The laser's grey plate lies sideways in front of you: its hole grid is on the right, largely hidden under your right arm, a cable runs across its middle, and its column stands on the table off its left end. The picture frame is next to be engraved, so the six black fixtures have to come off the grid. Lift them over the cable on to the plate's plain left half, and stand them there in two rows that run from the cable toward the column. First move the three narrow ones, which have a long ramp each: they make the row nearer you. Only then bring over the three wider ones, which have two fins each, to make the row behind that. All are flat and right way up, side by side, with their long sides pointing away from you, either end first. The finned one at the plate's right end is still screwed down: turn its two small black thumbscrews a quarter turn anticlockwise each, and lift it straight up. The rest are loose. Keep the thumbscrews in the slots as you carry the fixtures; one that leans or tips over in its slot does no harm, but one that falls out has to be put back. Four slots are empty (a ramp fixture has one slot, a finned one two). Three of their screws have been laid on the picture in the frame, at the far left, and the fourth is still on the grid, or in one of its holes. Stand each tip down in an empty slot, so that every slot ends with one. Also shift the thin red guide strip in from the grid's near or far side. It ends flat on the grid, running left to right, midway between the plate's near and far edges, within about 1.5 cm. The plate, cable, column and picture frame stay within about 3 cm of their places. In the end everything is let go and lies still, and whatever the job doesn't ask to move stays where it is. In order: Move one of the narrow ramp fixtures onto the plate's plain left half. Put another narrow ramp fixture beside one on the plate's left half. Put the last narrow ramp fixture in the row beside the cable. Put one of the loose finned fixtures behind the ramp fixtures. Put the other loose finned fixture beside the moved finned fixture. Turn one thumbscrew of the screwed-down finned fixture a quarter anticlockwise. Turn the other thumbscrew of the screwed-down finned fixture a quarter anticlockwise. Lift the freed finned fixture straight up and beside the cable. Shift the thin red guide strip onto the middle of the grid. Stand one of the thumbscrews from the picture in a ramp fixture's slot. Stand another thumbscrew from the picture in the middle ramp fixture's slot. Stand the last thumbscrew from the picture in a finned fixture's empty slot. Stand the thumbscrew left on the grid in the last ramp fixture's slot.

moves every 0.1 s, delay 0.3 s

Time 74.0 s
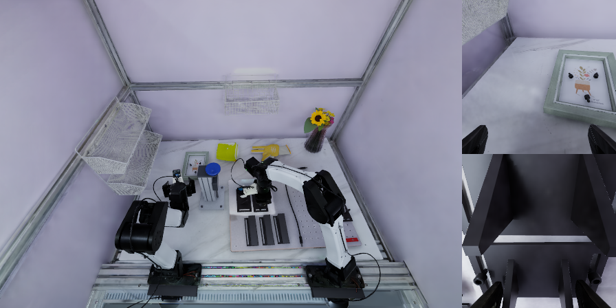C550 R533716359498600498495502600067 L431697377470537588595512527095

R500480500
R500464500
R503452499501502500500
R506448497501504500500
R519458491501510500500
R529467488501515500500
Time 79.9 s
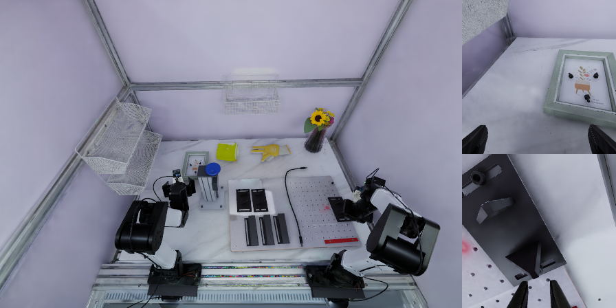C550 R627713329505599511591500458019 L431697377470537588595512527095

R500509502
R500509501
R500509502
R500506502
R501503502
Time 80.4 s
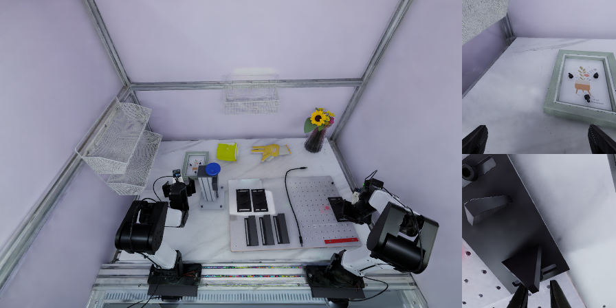C550 R627716328505599511591500458019 L431697377470537588595512527095

R501501502
hold
hold
hold
hold
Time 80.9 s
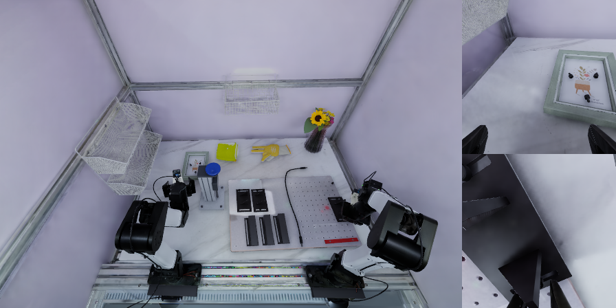C550 R627718329505599512591500458019 L431697377470537588595512527095

hold
R499500501500501500481
R500500501500501499481
R500500501500501499492
R500500500500500499492
R500500500500500499492
R500500500500492499492
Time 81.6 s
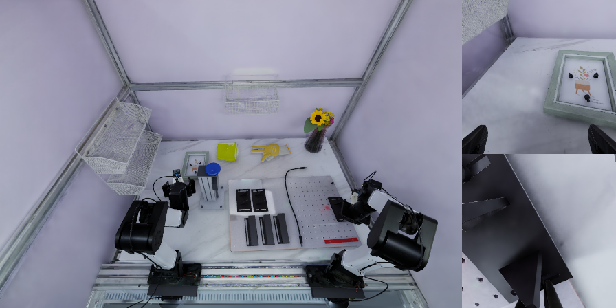C550 R627718329505599511591500458008 L431697377470537588595512527095

R501500500500484499492
R501500500500476499492
R501500501500472500492
R500500501500470500492
R500500501500469501492
R500500501500468501492
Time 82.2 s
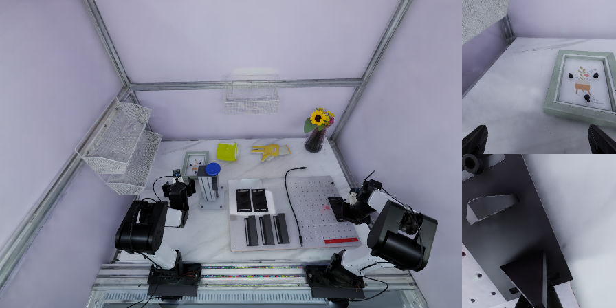C550 R627718329504599512595499469008 L431697377470537588595512527095

R500500501500467501492
R500500501500467501492
R500500502500467501492
R499500502500467501492
R499500502501468501492
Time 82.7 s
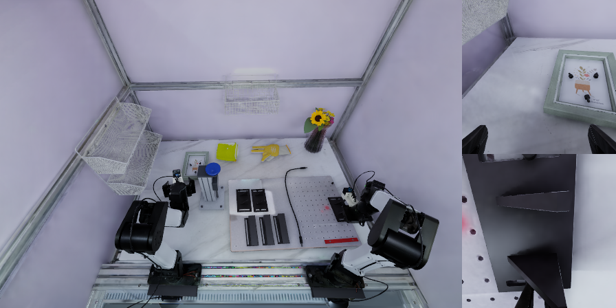C550 R628718329499599513600500508008 L431697377470537588595512527095

R499500502501468501492
R499500502501468502492
R500500502501467502492
R499500502501467502492
R499500503501467501492
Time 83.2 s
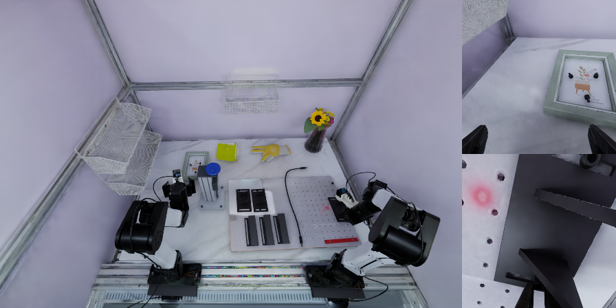C550 R628718330495599511591500542008 L431697377470537588595512527095

R499500503501468501492
R499500503501468502492
R499500502501468502492
R499500502501468502492
R499500502501468502492
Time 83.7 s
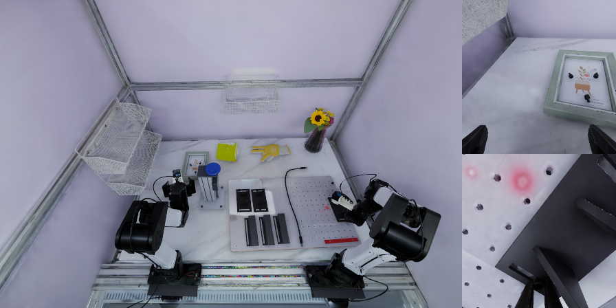C550 R628718331491599508569501572008 L431697377470537588595512527095

R499500502501468502492
R498500502501468502492
R498500502501476502492
R499500502501484502492
R499501501501491502492
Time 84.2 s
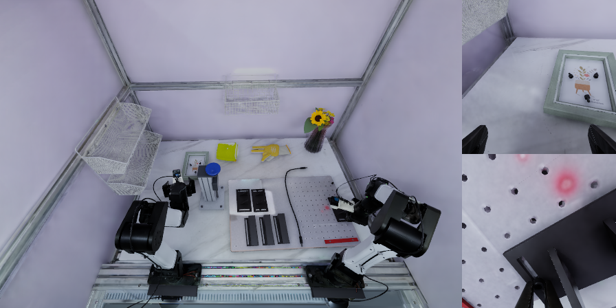C550 R628718332488599504540501592008 L431697377470537588595512527095

R499501501500494502492
R498501501500496502492
R498501501500497502492
hold
hold
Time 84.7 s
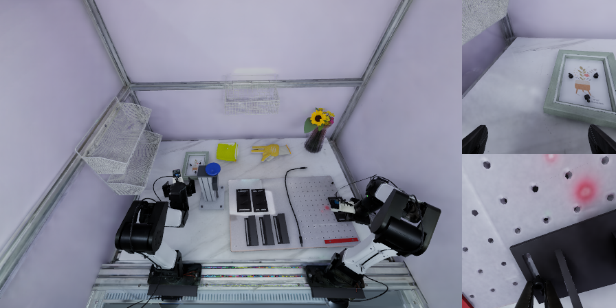C550 R628717332487599503529501596008 L431697377470537588595512527095

R499501501501499501514
R499501501501499501509
R498501501500499501507
R497500499
R498499499
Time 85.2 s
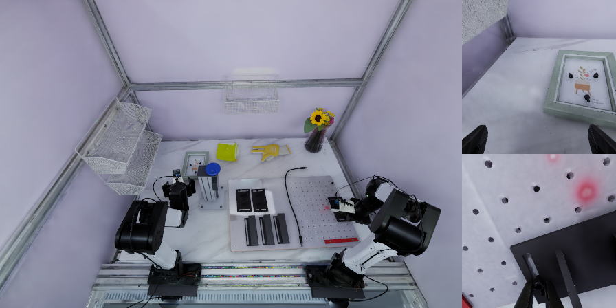C550 R628718332487599503527500596014 L431697377470537588595512527095

R498499498
R498499498
R499483498
R499466498
R499455500500502500500
R499450502501503499500
R497461502499509499500
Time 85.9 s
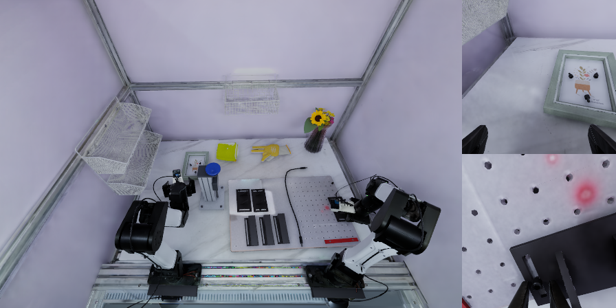C550 R628716332485599502527502596017 L431697377470537588595512527095

R496473503496516499500
R495485506495522499500
R496491510494526498500
R499495512494529496500
R502498513493530495500
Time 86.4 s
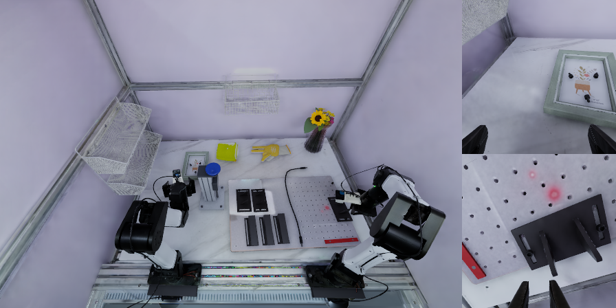C550 R628703335486599504534500594017 L431697377470537588595512527095

R503498513494531495500
R505498514494532494500
R505497514494532494500
R505497515494532494500
R505497515494532494500
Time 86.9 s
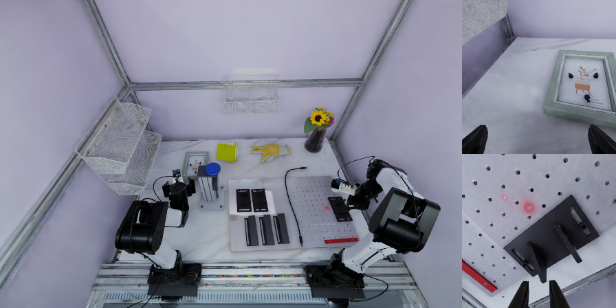C550 R627703340488599502560506580017 L431697377470537588595512527095

R504498514494532493500
R504498514494532493500
R504498514494532493500
R505497514495532493500
R505497514495531493500
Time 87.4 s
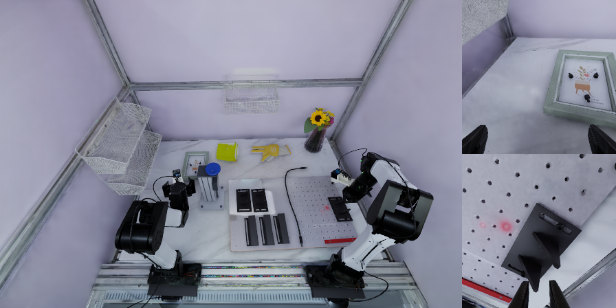C550 R627703346492600498584508554017 L431697377470537588595512527095

R504497514495531493500
R503498514494531493500
R503502513494529494500
R504505511495528494500
R504511507496521494500
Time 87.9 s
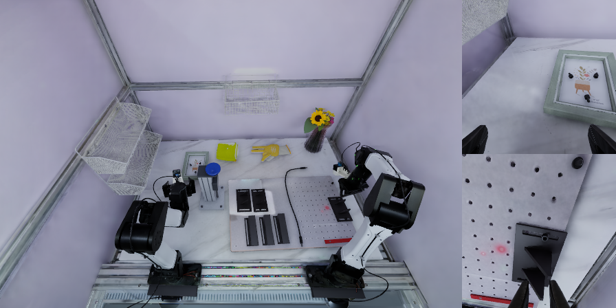C550 R627703352495600494598507521017 L431697377470537588595512527095

R504513504497515494500
R505512504499509495500
R505512504500506495500
R505512503500505495500
R505513502500503495500
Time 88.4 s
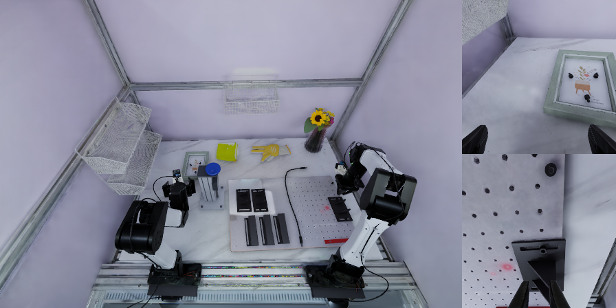C550 R626706355494599489600505496017 L431697377470537588595512527095

R505513502500502496500
R505513502500501496500
R505512502500501496500
R505509502500501496500
R505506502500501496500
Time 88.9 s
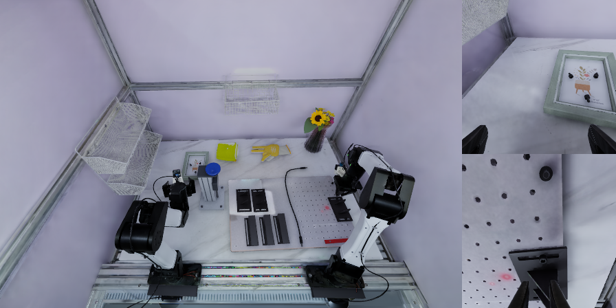C550 R626710355495599489600504492017 L431697377470537588595512527095

R505504502500501496500
R505503501500501496500
R505503501500501496500
R505503500499501496500
R504503500499501496500
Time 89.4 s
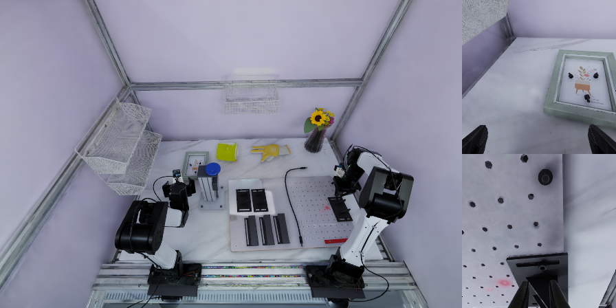C550 R626711356495599489600504492017 L431697377470537588595512527095

R503502500
hold
hold
hold
hold
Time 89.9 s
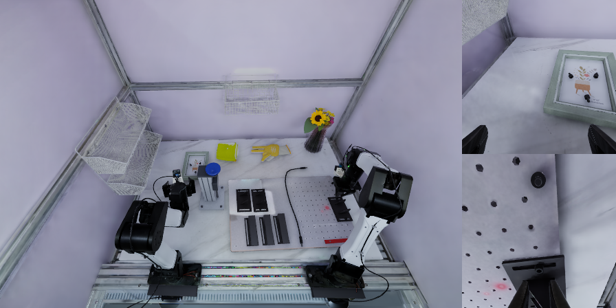C550 R627712356498599489600501491017 L431697377470537588595512527095

hold
R498504501
R498508502
R498508502
R499509501
R500508501
R500508501
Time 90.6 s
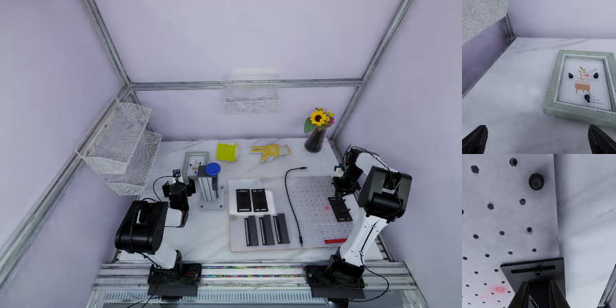C550 R627714356498599488600501491017 L431697377470537588595512527095

R500508502
R500508502
R500505502
R500503502
hold
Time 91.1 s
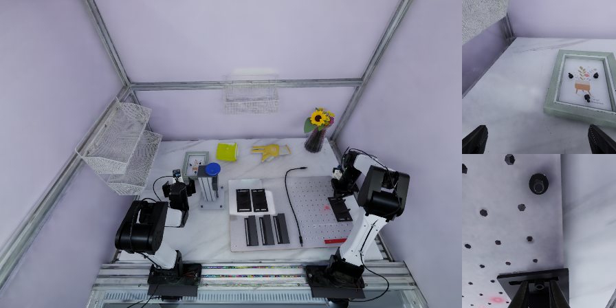C550 R627717356498599488600501491017 L431697377470537588595512527095

hold
hold
hold
R499500500501500501482
R499500500501500501482
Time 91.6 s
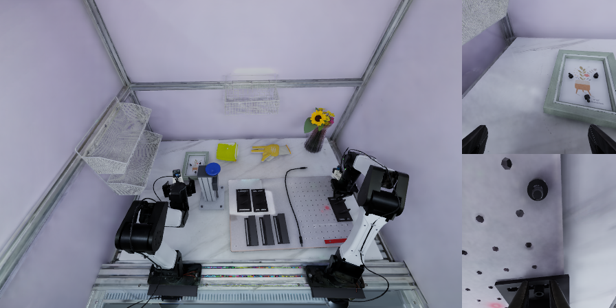C550 R627718356499599489600500491017 L431697377470537588595512527095

R499500500500500500492
R500500500500500500492
R500500500500500500492
R499500500500492500492
R499500500500483500492
R499500500500476500492
R499500500500472500492
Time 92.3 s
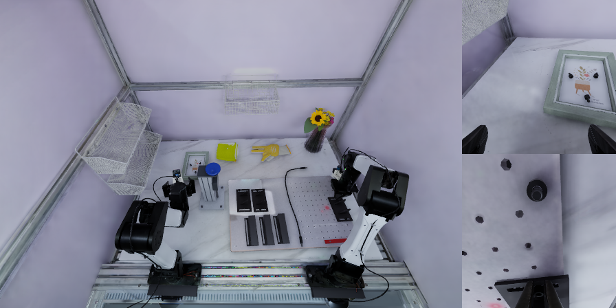C550 R627718356499599489600500491008 L431697377470537588595512527095

R499500500501470500492
R499500500501468501492
R499500500501468501492
R500500500500468500492
R500500500500468500492
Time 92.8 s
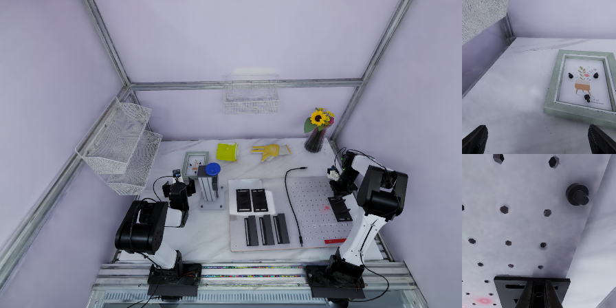C550 R627718357502599489598501520008 L431697377470537588595512527095

R500500500500468500492
R500500500501468500492
R500500500501468500492
R501500500501468500492
R501500500500468500492
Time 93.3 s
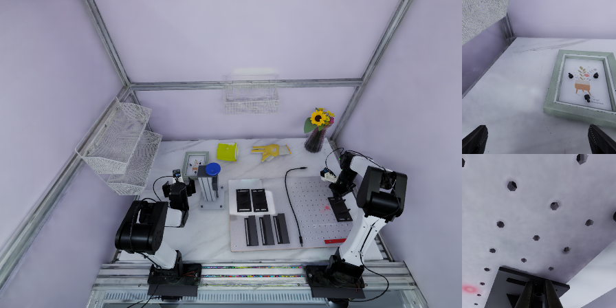C550 R627718357505599490584502554008 L431697377470537588595512527095

R501500500500468500492
R501500500500468500492
R501500500500468500492
R501500500500468500492
R502500500501468500492
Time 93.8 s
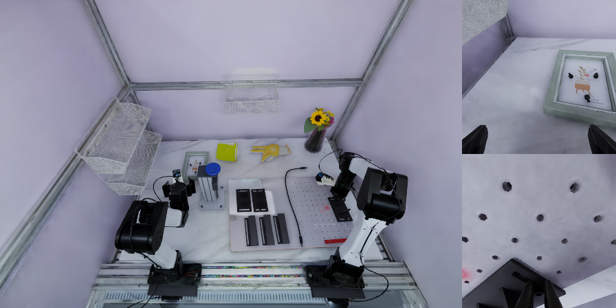C550 R626718357507599492560502580008 L431697377470537588595512527095

R502500500501467500492
R502500501501467500492
R501500501500468500492
R501500501500468500492
R502500501501468500492
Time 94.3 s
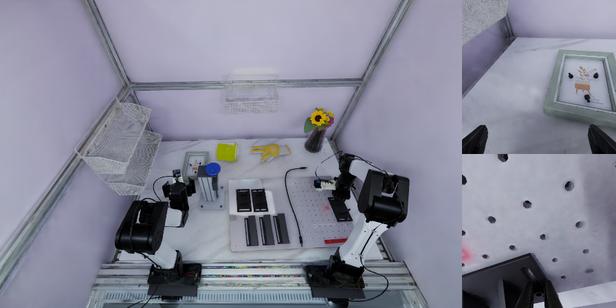C550 R626718357508600495530502595008 L431697377470537588595512527095

R502500501501476500492
R501501502501484500492
R501501502501491500492
R501501502501495500492
R501501502501497500492
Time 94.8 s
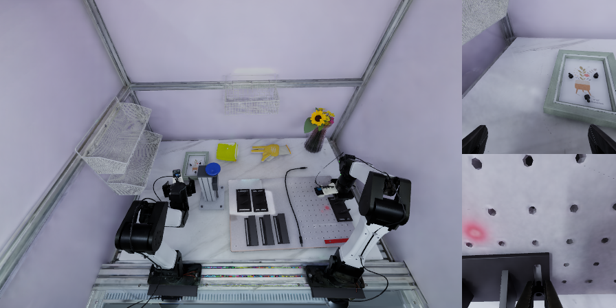C550 R625717357509600498496503600008 L431697377470537588595512527095

R501501502
R501501502
R501501502
R502501502502498500514
R502501502502498500509
R502501502501498500507
R501500503
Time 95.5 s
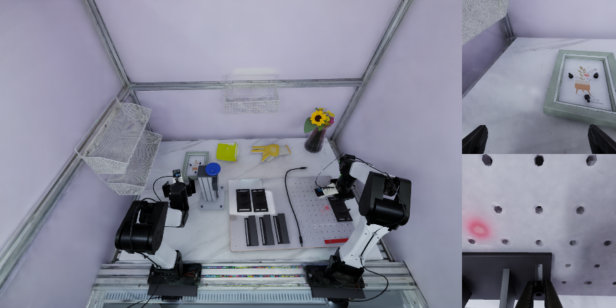C550 R625717358509600498494503600009 L431697377470537588595512527095

R501500502
R501499502
hold
R500483501
R500466500
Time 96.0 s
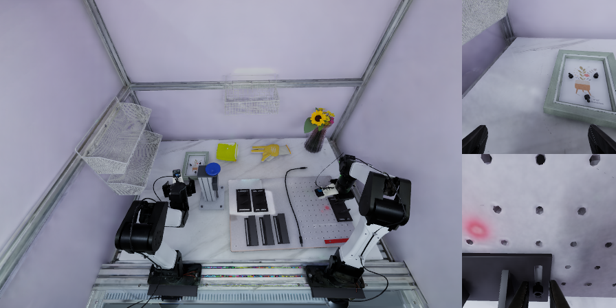C550 R625718358510600498492502600017 L431697377470537588595512527095

R501454489501501500540
R502447477501501500540
R501457468501502500533
R500474464497502500513
R497490465495502501507
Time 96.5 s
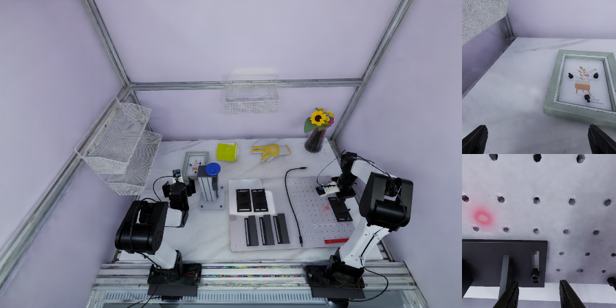C550 R626712358510599500491501600046 L431697377470537588595512527095

R496497471494501501500
R499493479
R501489485
R501492487
R500496488
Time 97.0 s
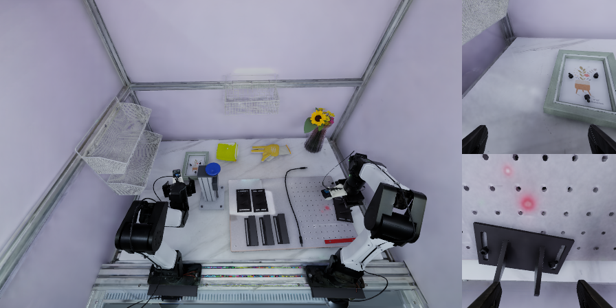C550 R626706349510600499493501600069 L431697377470537588595512527095

R500499489
R501496494
R503493497502501498500
R503491498502501498500
R502491497
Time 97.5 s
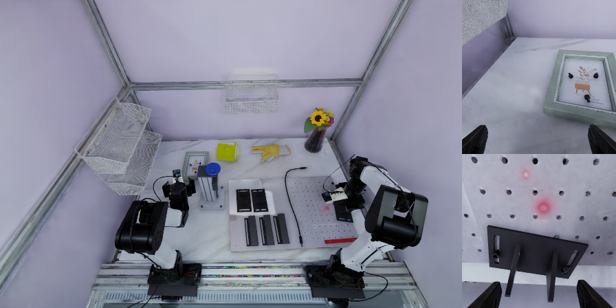C550 R626707346509600498493503600069 L431697377470537588595512527095

R502490496
R501490496
R501492496
R500496496
R500499496
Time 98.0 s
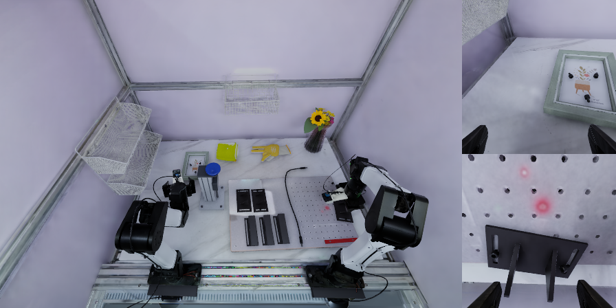C550 R626707346510600499493501600069 L431697377470537588595512527095

R500500497
hold
hold
hold
hold
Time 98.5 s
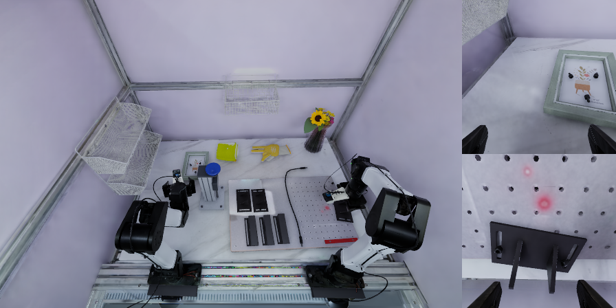C550 R626705345510599499493501600069 L431697377470537588595512527095

hold
R503499500501505503500
R505498500501510506500
R505498500501510506500
R504499503501511508500
R501504503501512510500
R500505502500511510500
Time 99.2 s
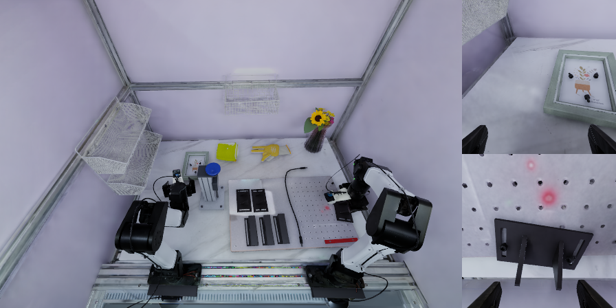C550 R628704344509600499499501600069 L431697377470537588595512527095

R499505503500509509500
R498504504501507508500
R497504505501505507500
R497504505501503506500
R496504505501502505500
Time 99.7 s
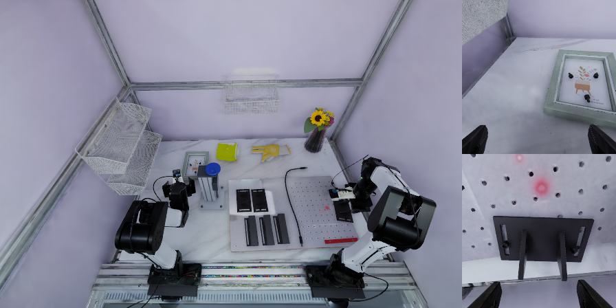C550 R631704343502600499512501599069 L431697377470537588595512527095

R496503506501501504500
R497503505500501503500
R497503505500501503500
R497503504
R497501503
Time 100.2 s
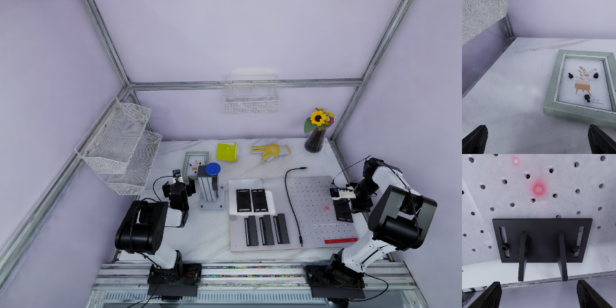C550 R631704343499600499515501599069 L431697377470537588595512527095

R498500502
hold
hold
hold
hold
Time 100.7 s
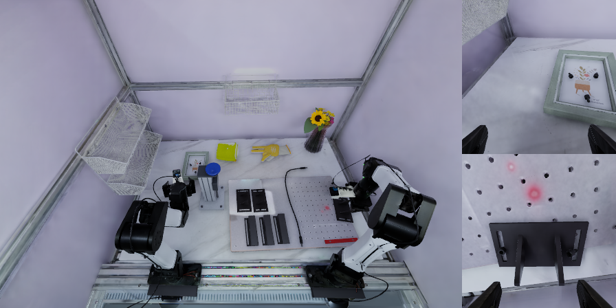C550 R630705344497600500516501599069 L431697377470537588595512527095

R499508500
R498514500
R498514500
R498517500
R498517501
R498517501
R498516500
R499512500
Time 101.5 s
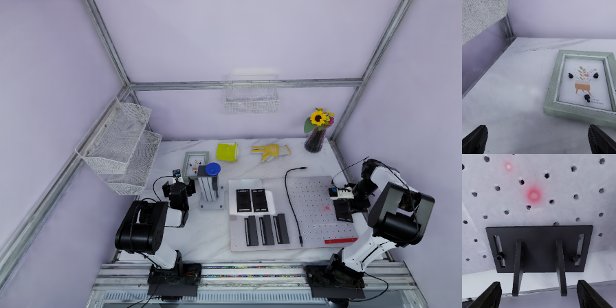C550 R630709344497600499517502599069 L431697377470537588595512527095

R499511500
R499512500
R499514500
R498513499
R498510499
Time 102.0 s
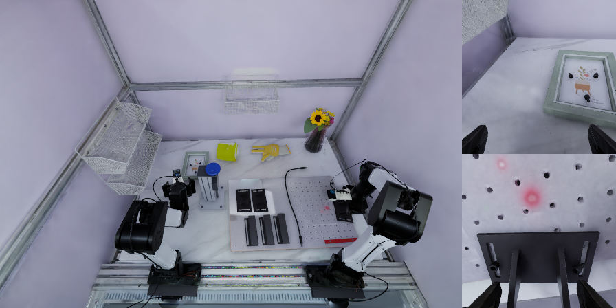C550 R630712344497600499517501599069 L431697377470537588595512527095

R498507499
R498505499
R498505499
R498505498
R498504499
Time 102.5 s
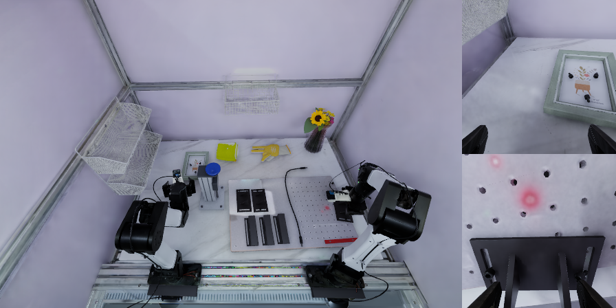C550 R630714344497600499517501599069 L431697377470537588595512527095

R499502500
hold
hold
hold
hold
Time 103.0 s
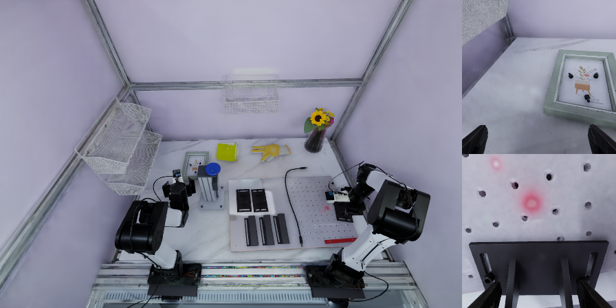C550 R629715344497600499516501599069 L431697377470537588595512527095

R500501499500499500473
R500500499500499500473
R500500499500499500486
R500500499500500500491
R500500499500500500491
